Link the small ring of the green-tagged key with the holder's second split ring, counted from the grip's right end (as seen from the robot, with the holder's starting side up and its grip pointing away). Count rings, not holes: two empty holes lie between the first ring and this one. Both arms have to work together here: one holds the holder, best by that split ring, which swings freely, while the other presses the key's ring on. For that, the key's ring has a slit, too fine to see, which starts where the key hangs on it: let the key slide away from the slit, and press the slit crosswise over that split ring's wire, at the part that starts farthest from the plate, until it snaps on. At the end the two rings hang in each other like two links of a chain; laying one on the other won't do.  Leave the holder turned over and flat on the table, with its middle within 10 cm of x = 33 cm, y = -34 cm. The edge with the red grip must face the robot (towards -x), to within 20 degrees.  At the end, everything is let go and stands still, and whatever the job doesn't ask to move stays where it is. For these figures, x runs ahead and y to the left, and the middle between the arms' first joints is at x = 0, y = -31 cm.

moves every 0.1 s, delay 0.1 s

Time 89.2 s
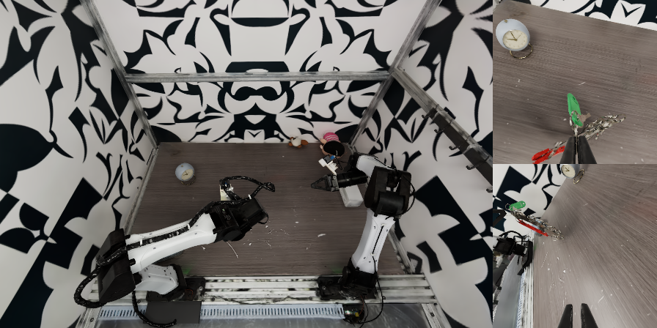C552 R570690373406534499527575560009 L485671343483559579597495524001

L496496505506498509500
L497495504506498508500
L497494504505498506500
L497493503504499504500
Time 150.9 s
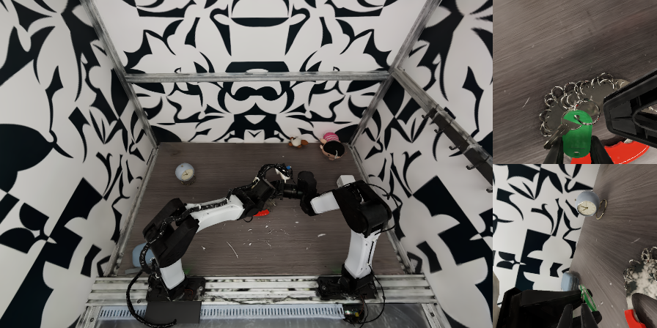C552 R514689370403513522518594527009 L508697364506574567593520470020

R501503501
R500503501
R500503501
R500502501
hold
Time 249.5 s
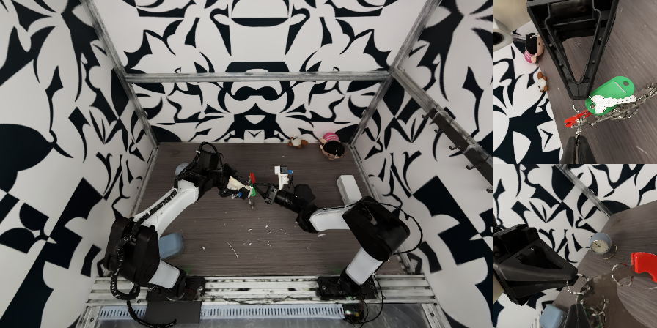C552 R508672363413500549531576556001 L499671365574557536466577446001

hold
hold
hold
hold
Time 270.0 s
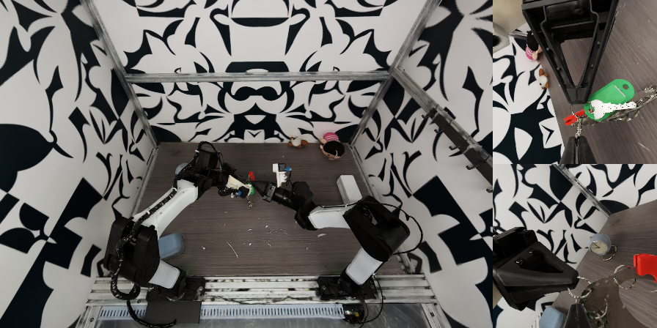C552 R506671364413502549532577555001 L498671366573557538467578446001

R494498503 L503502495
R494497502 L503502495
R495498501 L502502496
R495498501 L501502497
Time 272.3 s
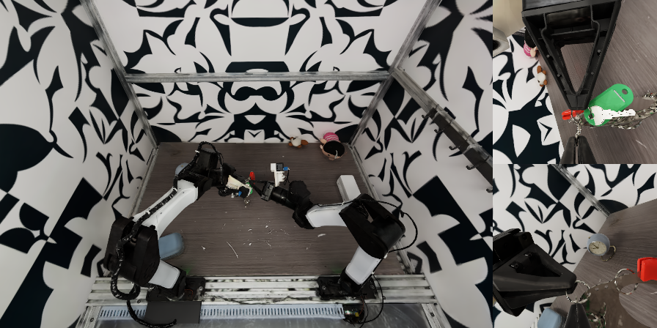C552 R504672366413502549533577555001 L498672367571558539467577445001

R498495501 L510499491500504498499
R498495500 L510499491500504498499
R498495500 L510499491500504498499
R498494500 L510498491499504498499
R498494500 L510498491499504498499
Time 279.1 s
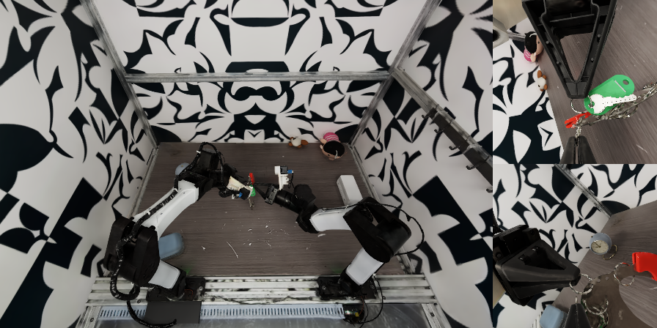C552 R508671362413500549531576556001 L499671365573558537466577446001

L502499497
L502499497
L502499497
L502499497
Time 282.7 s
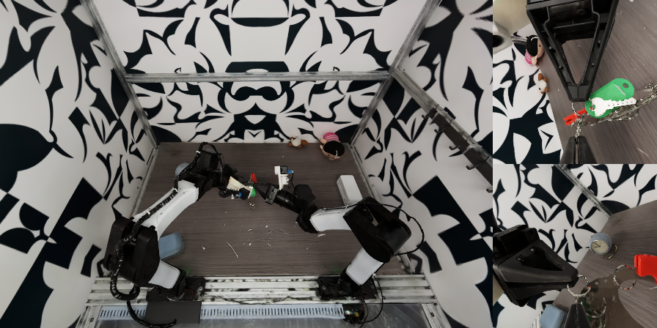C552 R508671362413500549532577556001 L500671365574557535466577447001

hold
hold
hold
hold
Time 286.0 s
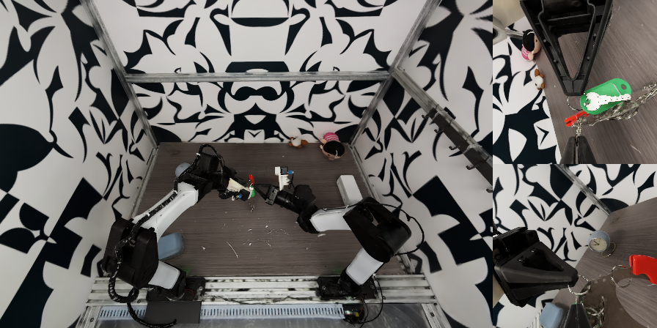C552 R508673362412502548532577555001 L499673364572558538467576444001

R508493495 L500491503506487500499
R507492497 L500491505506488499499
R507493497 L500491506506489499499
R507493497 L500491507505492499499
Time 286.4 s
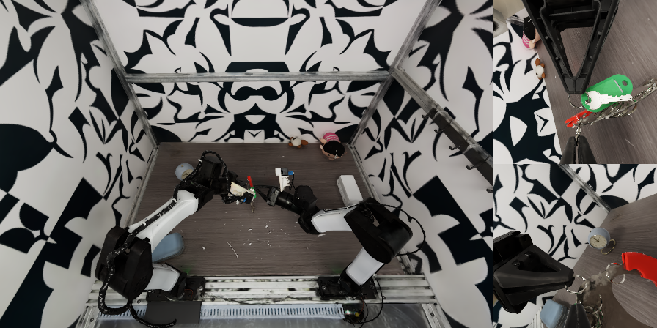C552 R509673361412502547532577555001 L499673362567559546471577443001

R507493497 L500491507504495499499
R505493497 L500491507504496498499
R503495498 L501490506504498498499
R501498499 L501491506504498498499
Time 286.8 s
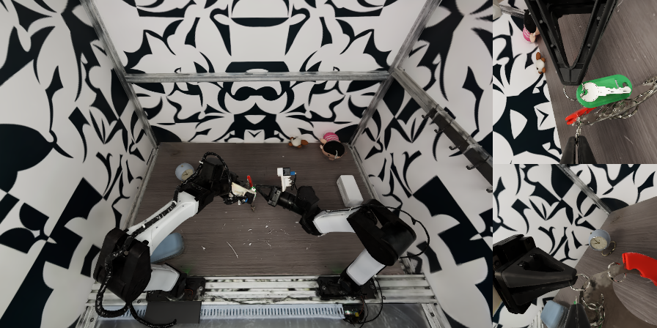C552 R510672360412501548531577556001 L498673363564559550474578443001

L502491505504499498499
L502492503503499499499
L502494502
L501497500
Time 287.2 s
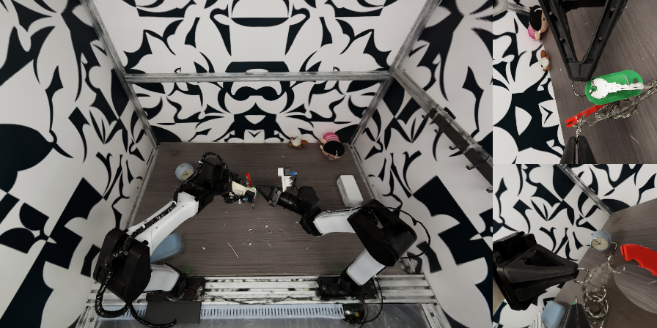C552 R510671360412500548531577556001 L499672364564556552476579444001

L500498501
hold
hold
hold
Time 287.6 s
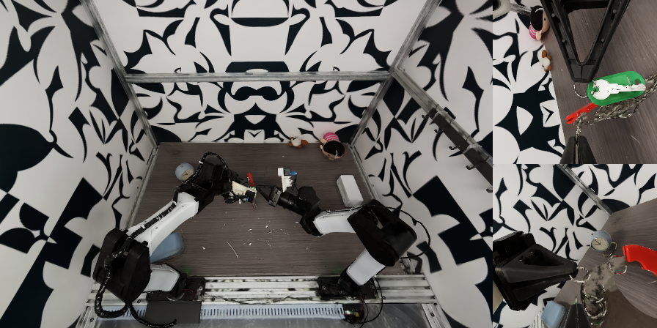C552 R510671360412500548531577556001 L499672364564556553476580445001

hold
hold
hold
hold
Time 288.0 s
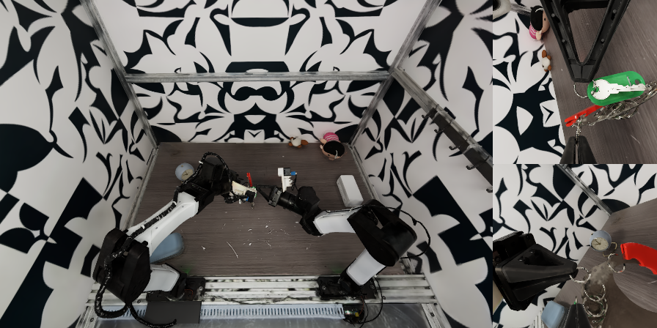C552 R510671360412500548531577556001 L499672364564556553476580445001

hold
hold
hold
hold
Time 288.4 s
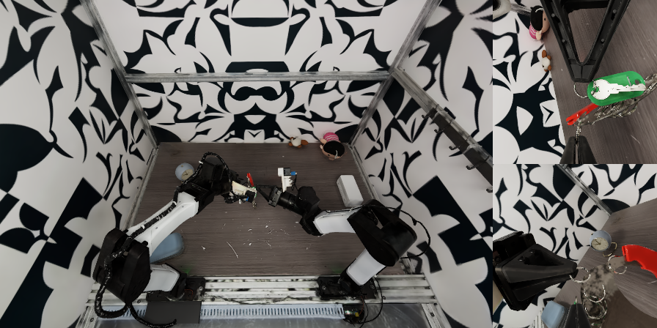C552 R510671360412500548531577556001 L499672364564556553476580445001

hold
hold
hold
hold
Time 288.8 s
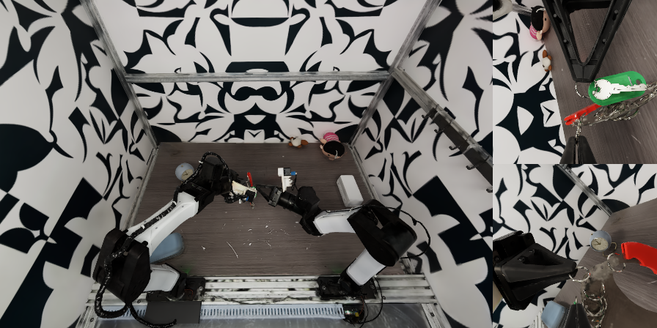C552 R510671360412500548531577556001 L499671364564556553476580445001

hold
hold
hold
hold
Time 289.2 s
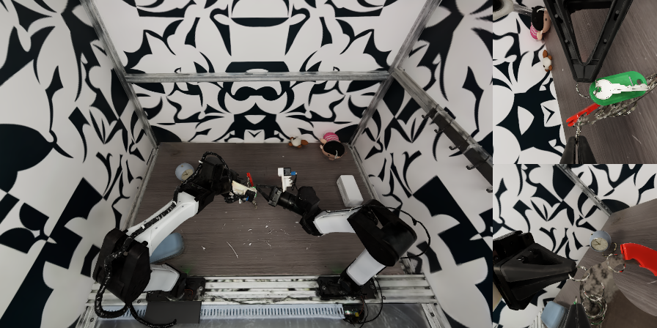C552 R510671360412500548531577556001 L499671364564556553476580445001

hold
hold
hold
hold
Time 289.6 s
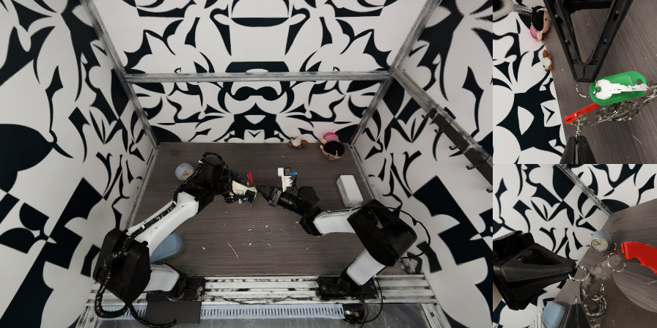C552 R510671360412500548531577556001 L499671364564556553476580445001

hold
hold
hold
hold
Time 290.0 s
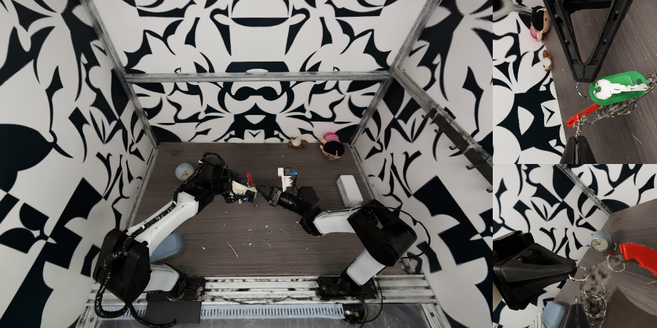C552 R510671360412500548531577556001 L499671364564556553476580445001

hold
hold
hold
hold
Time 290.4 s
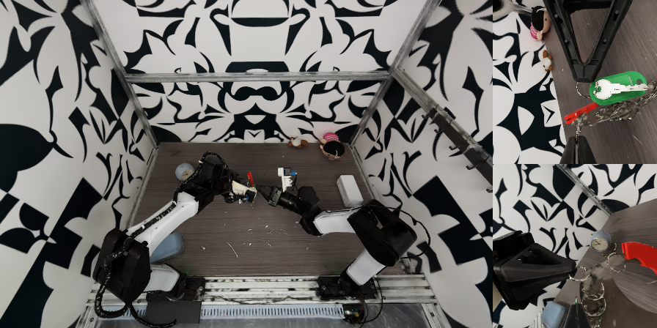C552 R510671360412500548531577556001 L499671364564556553476580445001

hold
hold
hold
hold
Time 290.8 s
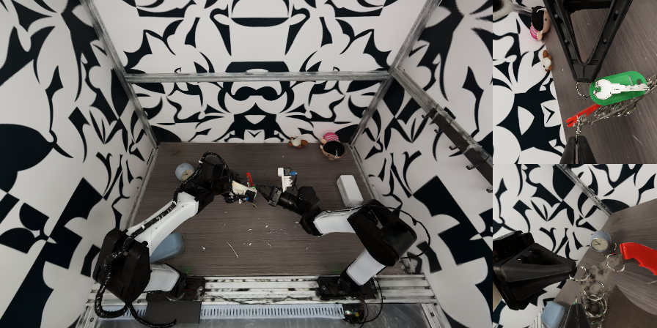C552 R510671360412500548531577556001 L499671364564556553476580445001

hold
hold
hold
hold
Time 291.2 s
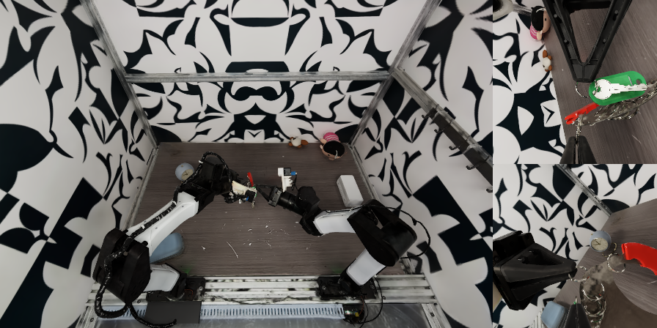C552 R510671360412500548531577556001 L499671364564556553476580445001

hold
hold
hold
hold
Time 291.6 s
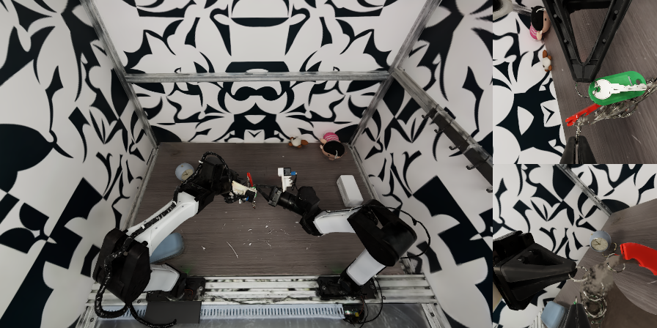C552 R510671360412500548531577556001 L499671364564556553476580445001

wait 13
R499501501
R499502502
R498503504
R497503505
R495502506
R494499506
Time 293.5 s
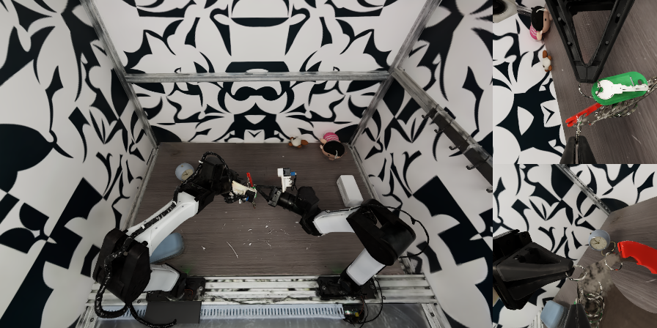C552 R510673360412501548532577556001 L499671364564556553476580445001

R493496507
R492495507
R492495508
R492496507
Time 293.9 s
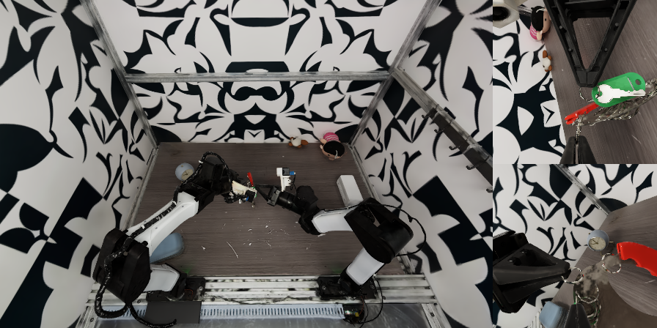C552 R510673362413501549532577555001 L499671364564556553476580445001

R493496506
R494497504
R494498503
R494498503
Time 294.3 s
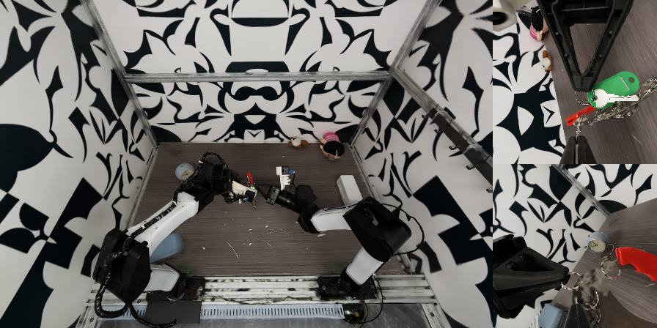C552 R509673363413501549532577555001 L499671364564556553476580445001

R494498503
R496498502
R498498502
hold
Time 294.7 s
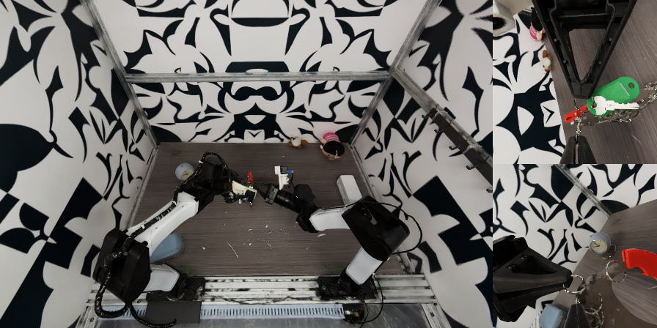C552 R508672363413500549531577556001 L499671364564556553476580445001

hold
hold
hold
hold
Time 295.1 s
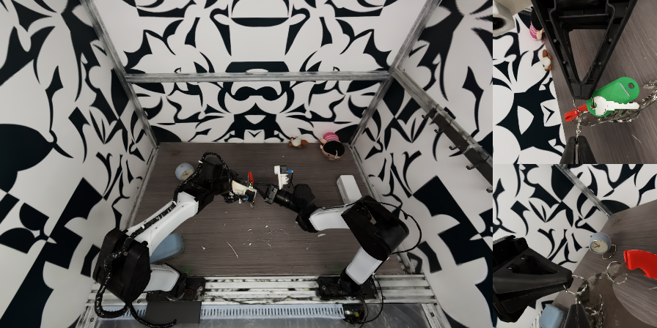C552 R507672363413500548531577556001 L499671364564556553476580445001

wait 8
R499500500
R497500500
R496500501 L501500499
R497501502
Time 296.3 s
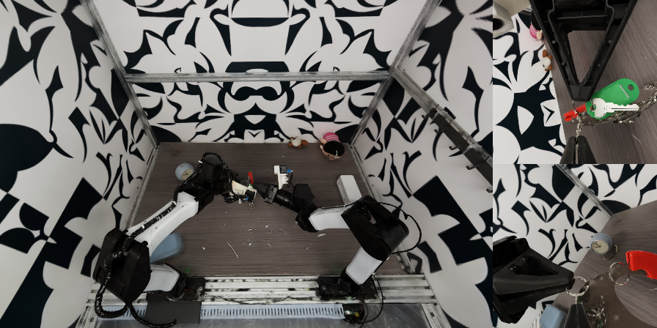C552 R507672363412500548531576557001 L499671364564556553476580445001

R498501502 L501500499
R497501502 L502500499
R497500502 L502500498
R496500502 L503500498
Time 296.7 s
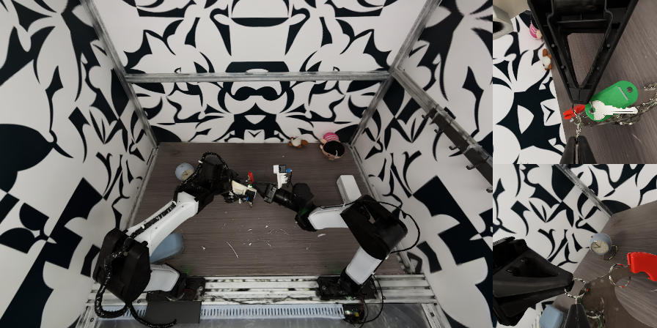C552 R506672364412500548531577556001 L498671364563556553476580445001

R496500502 L504500497
R495500503 L504500497
R496499503 L506500496
R497500503 L507500495
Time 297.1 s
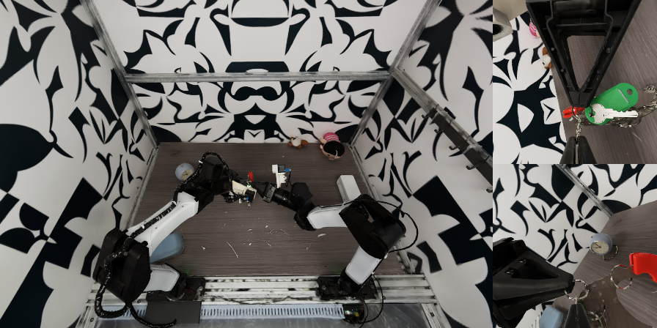C552 R505672364412500548531577556001 L498671365562556554476580445001

R497500502 L507500495
R497500502 L508500494
R496500503 L509500494
R496499503 L510500493499503498499
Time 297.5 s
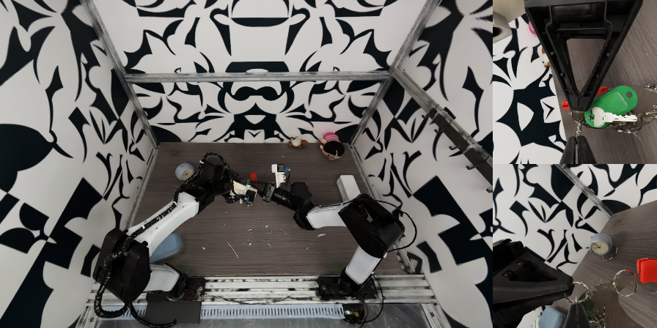C552 R505672365412500548531577556001 L498671365561557555476580445001

R496499502 L510499492499503498499
R497499501 L511499492499504497499
R497499501 L511499491499505497499
R497498501 L511499491499505497500
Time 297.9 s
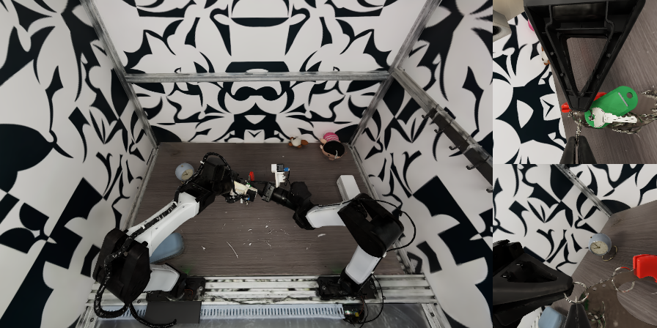C552 R505672365412500548531577556001 L498672365560557556476580444001

R497498501 L511499491499505497500
R497498501 L511499491499505497499
R497499501 L511499491499505497500
R497499501 L511499491499505497500
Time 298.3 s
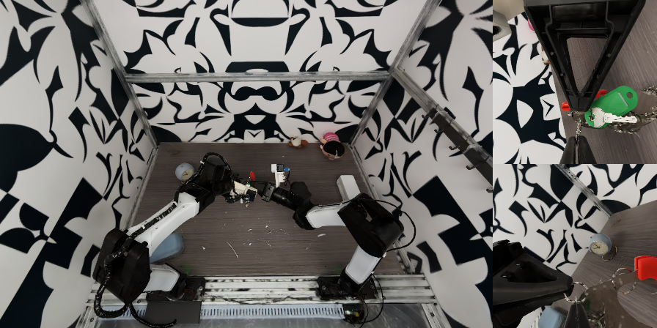C552 R505672365412500548531577556001 L498672365560557556476580444001

R497498501 L511499491499505497499
R497498501 L511499491499505497499
R497498501 L511499491499505497499
R497498501 L511499491499505497499
R498499500 L510499492499505497499
R499499499 L508498493499505497499
R500499499 L506498494499505497500
R501499499 L505498495499505497499
R501499498 L504498496499505497499
R502499497 L503498496499505497500
R503499497 L503498496499505497499
R504499496 L503498496500505497499
R505500496 L503498496500505498500
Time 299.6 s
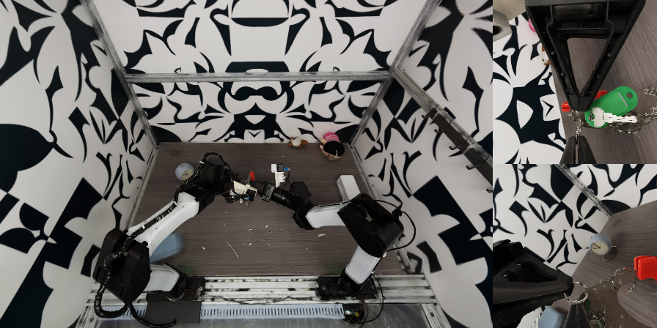C552 R505672365412500548531577556001 L498672365560557556477580444001

R506500495 L503499496500505498499
R507500495 L503499496500504498499
R507500493 L503499496500504498499
R507500493 L503499497500504498500
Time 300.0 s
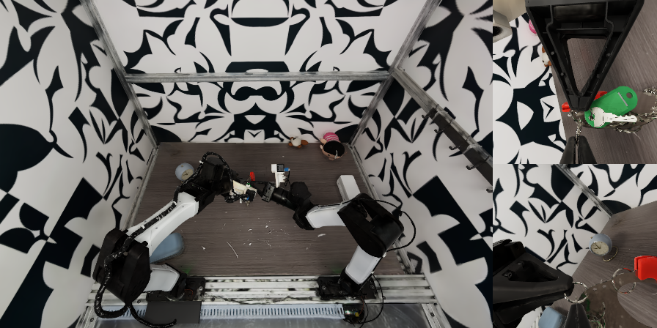C552 R505672365412500548531577556001 L498671365561557555476580445001

R505501494 L502499497500503498499
R505501495 L501499498
R504501495 L501500499
R504502495
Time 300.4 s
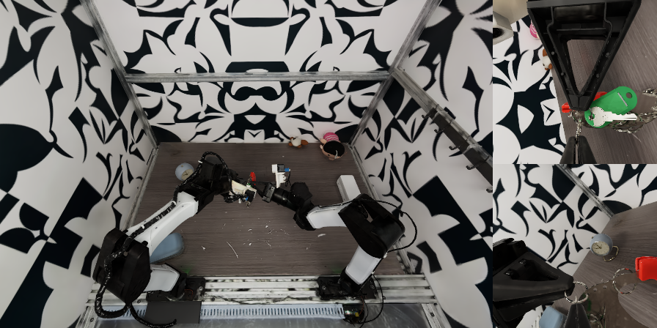C552 R505672364412499548531576557001 L498671364563556553476580445001

R504502496
R503502498
R502501499 L499499502
L498499503
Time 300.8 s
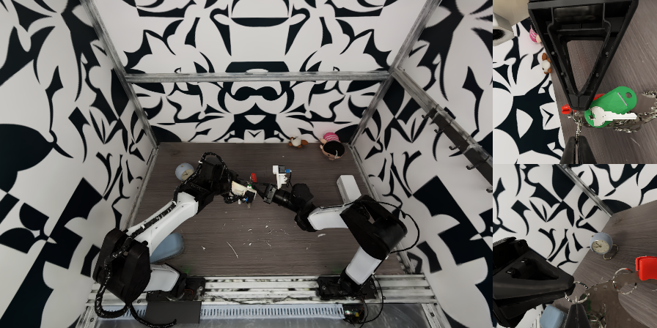C552 R506672363412500548531577557001 L499671363565556551476580445001

L498499503
L498499503
L498499503
L498499503
L497499503
L497499503
L497499503
L497499503
L497499503
